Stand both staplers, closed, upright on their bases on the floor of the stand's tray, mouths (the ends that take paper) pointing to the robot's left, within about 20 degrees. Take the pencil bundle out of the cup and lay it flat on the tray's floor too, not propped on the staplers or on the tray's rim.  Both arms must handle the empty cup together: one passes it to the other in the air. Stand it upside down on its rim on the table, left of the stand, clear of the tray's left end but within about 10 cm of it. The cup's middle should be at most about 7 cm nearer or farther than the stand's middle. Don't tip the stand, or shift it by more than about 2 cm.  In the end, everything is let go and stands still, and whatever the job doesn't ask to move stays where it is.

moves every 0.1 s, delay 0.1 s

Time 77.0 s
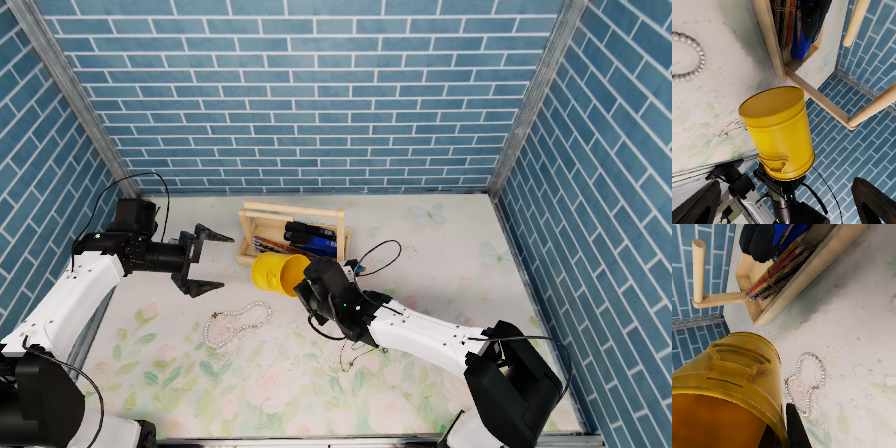C550 R475688359448559562543580459005 L440669364578556529524431568092

R471475502514505522496
R480479499510504517496
R487485496507502513496
R491488496505501509496
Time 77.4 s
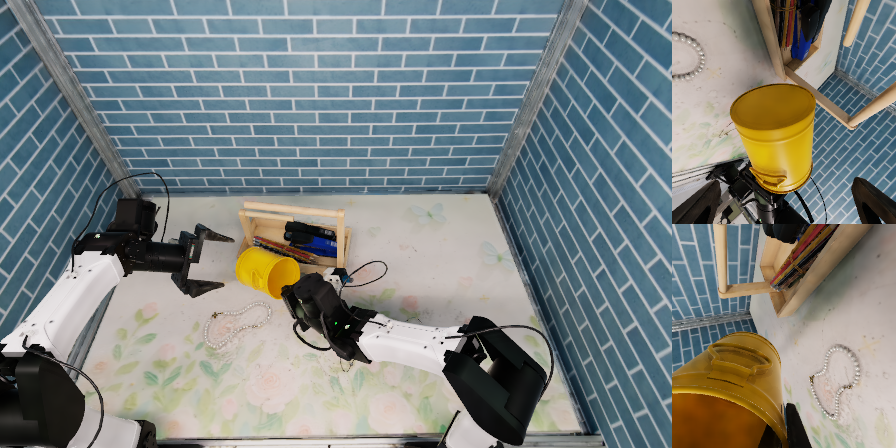C550 R468688359443546568530589465005 L440669364578556529524431568092

R494489498504501507496
R494487499504501506496
R494488499504501506496
R494489499504500505496
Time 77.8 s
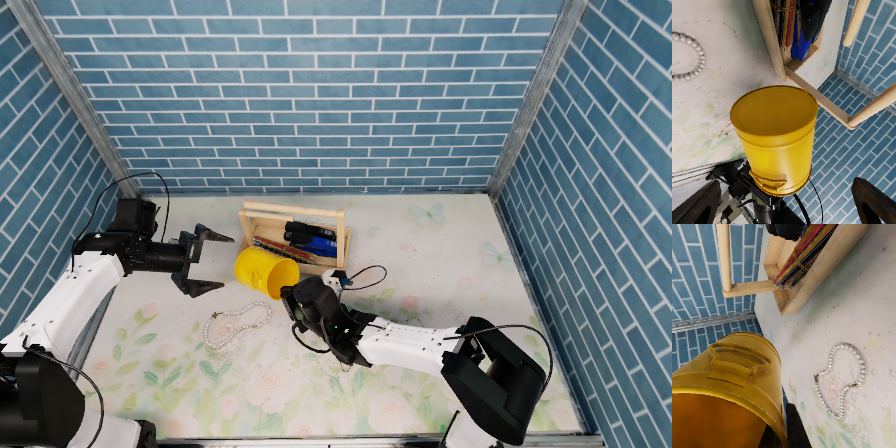C550 R467687358442544569527590466005 L440669364578556529524431568092

R494489499504500505496
R496491499503500504496
R497493500502500503496
R499496500
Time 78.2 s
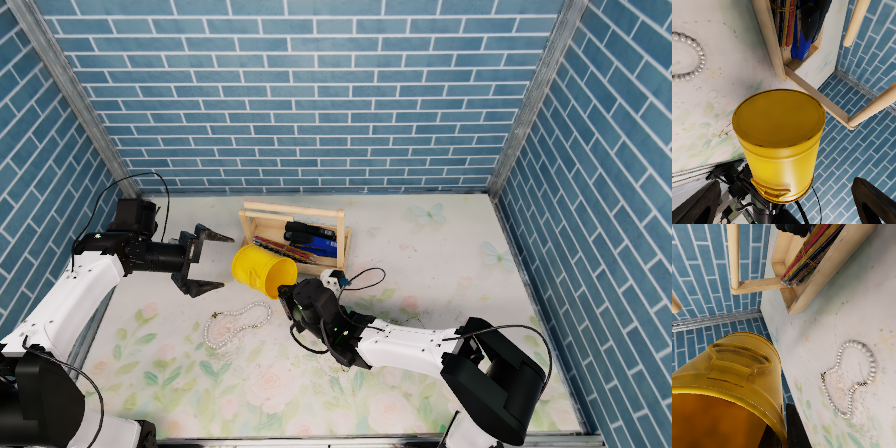C550 R466685358441540570525592468005 L440669364578556529524431568092

R500498500
hold
hold
hold
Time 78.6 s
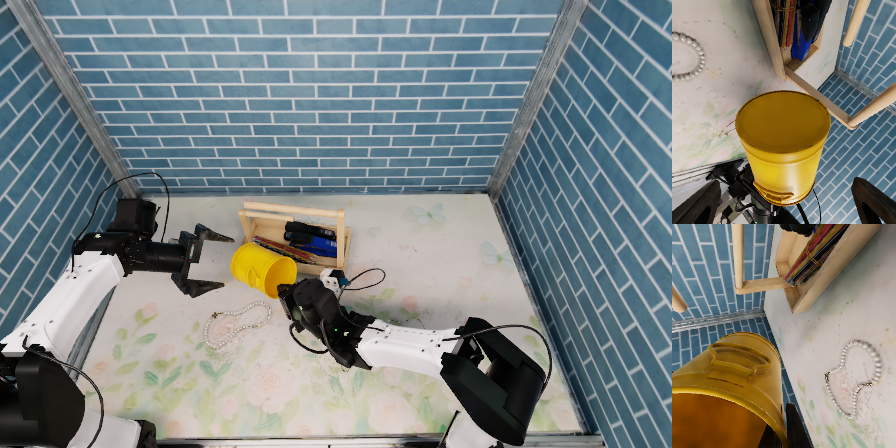C550 R466685358440539570523592469005 L440669364578556529524431568092

hold
L504506502
L509511504500499500500
L508511503
L504511502
L499508502
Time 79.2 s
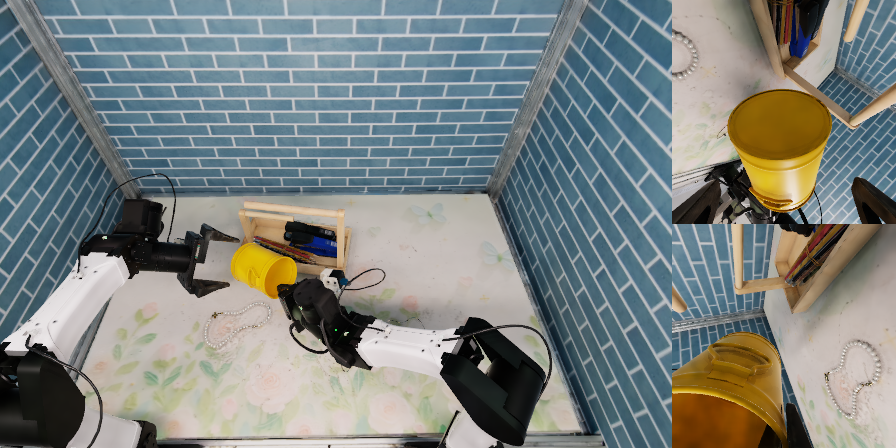C550 R466685358440539570523592469005 L443670365578555529525430567092

L498507501
L499508499
L499508499
L499507499
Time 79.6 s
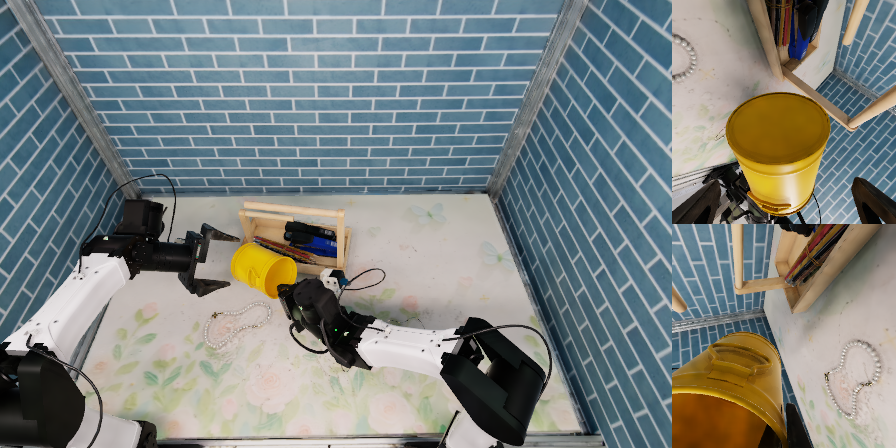C550 R466685358440539570523592469005 L443671365578555530524430567092

L499503499
hold
hold
hold
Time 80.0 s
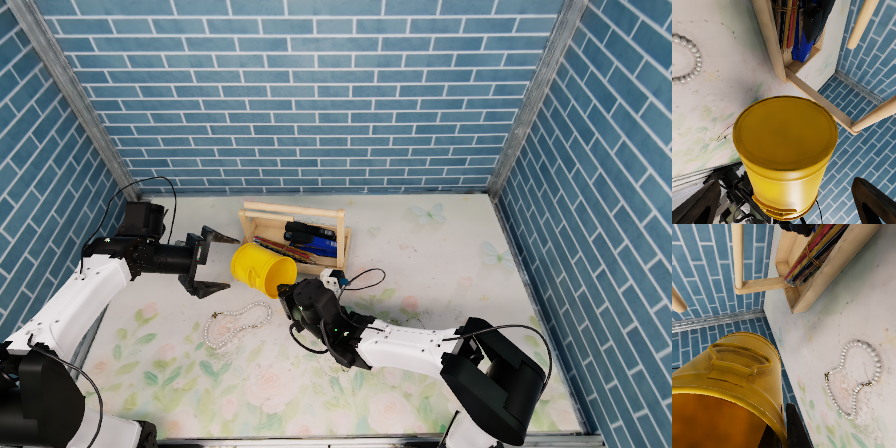C550 R466685358440539570523592469005 L443672365577556530524431568092

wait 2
L506502506501499499500
L512506513502498499500
L518510513
L520513513
L519513511
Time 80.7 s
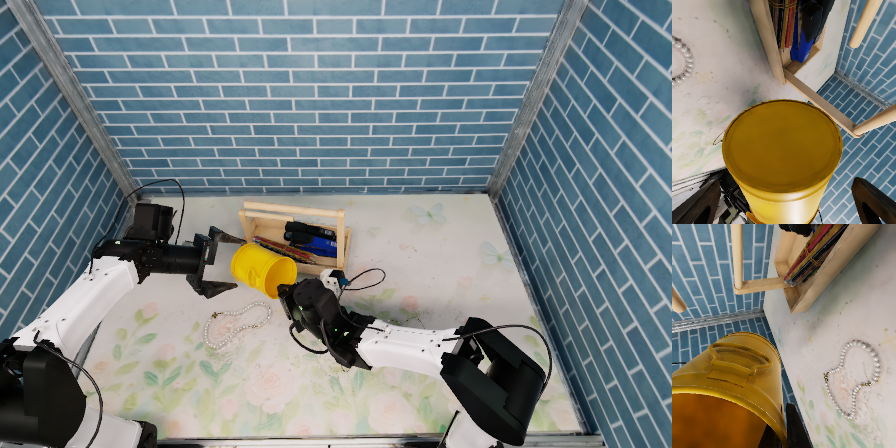C550 R466685358440539570524592469005 L447674366578555530523430568092

L517512511500499500500
L514510510
L512509509
L509507506500500500500
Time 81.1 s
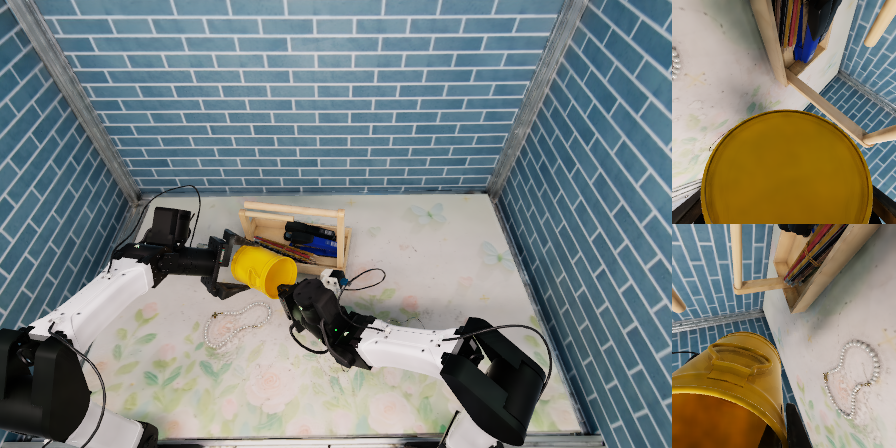C550 R466685358441539570524592469005 L452679368577556530524431568092

R499498500 L508506505
R498497500 L506504504
R498496500 L505502503
R498496500 L503501502
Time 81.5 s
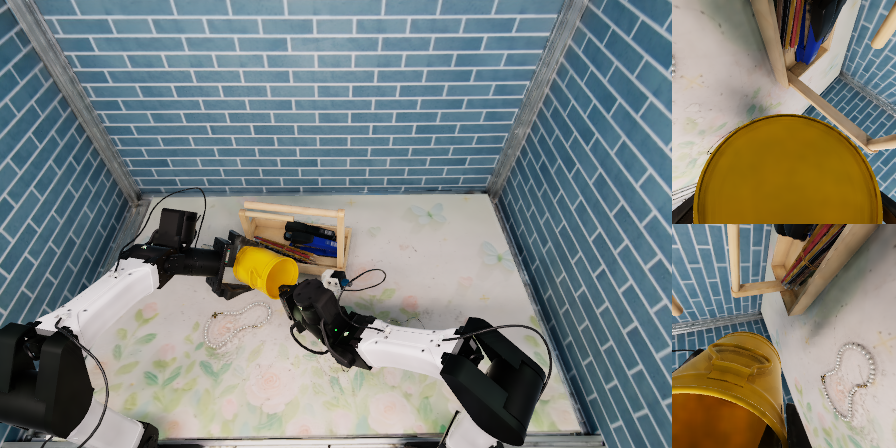C550 R467686358442540571524592468005 L454680369577556529524431569092

R498496500 L503500502
R498496500 L502500502
R498496500 L502500502
R498497500 L502500502
R499497500 L501500502
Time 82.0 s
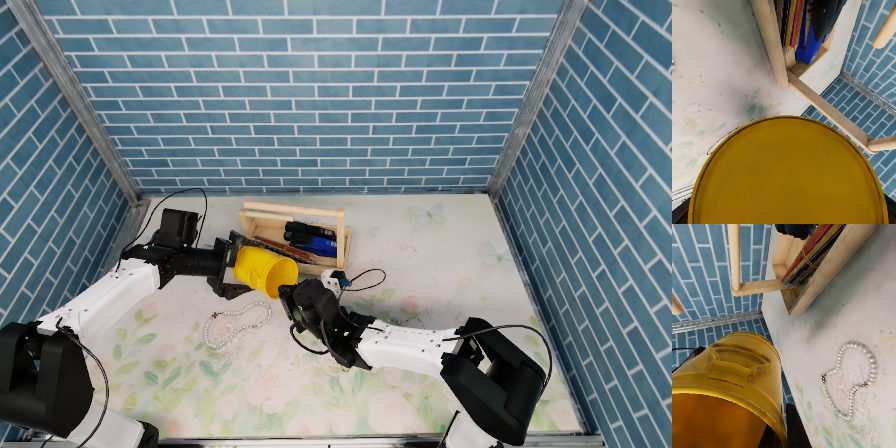C550 R466686358441540570524592468005 L454681369577556529524431569092

R499497500 L501499502
R499498500
R499498500
hold
